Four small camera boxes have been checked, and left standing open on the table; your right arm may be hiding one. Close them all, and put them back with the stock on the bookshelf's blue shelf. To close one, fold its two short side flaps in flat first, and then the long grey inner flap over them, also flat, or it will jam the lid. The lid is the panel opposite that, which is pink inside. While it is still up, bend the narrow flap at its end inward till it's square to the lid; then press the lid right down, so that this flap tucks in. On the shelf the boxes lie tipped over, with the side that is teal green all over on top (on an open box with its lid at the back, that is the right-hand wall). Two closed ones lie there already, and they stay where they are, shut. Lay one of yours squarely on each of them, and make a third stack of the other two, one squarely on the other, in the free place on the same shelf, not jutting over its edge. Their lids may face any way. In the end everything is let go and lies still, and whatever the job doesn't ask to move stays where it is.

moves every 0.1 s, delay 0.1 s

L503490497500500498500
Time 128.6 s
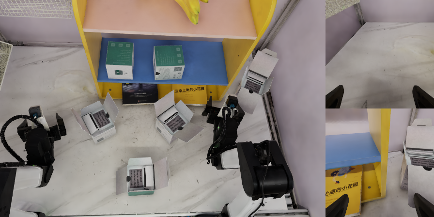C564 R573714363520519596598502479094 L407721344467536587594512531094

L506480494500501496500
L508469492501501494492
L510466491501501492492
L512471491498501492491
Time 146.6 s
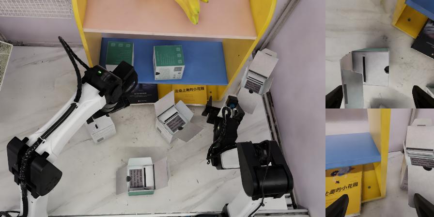C564 R573714363520519596598502479094 L464698343475594522585510551093

L500501502
L500501503
L500501502
L501501502
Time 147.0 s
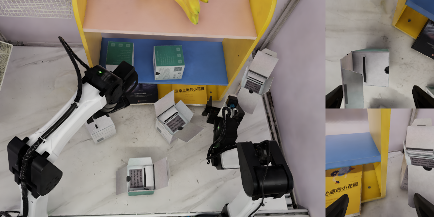C564 R573714363520519596598502479094 L464698343475594522585511551093

hold
hold
hold
hold
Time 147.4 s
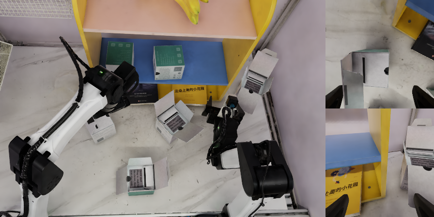C564 R573714363520519596598502479094 L464699343474594523585511552093

hold
L488502495498500497500
L477504490496500495500
L465506482493500492500
L460499480494500488500
L475493486497501489500
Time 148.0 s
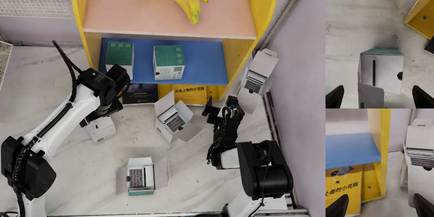C564 R573714363520519596598502479094 L453703339475596515583513554093

L479495486497503488500
L477501484495504488500
L481504483494504490500
L475501483494503489500
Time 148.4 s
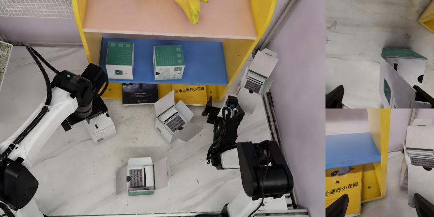C564 R573714363520519596598502479094 L444703335482598510583510555093

L476501482495503487500
L496504490494504488500
L517504504495503490500
L528503508497505492500
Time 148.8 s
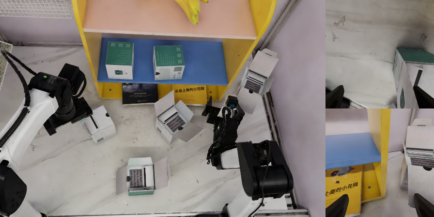C564 R573714363520519596598502479094 L439704333489599506583506556093

L532507510496504493500
L527510507494502493500
L522514506494500493500
L517520502492499493500
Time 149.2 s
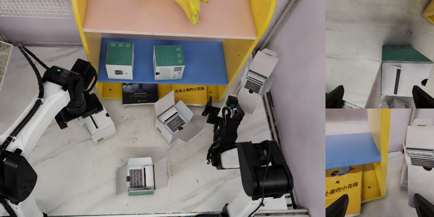C564 R573714363520519596598502479094 L447707339493600503585504552093

L511521496493499494500
L508519497496499494500
L506517497498500495500
L504518496498500495500
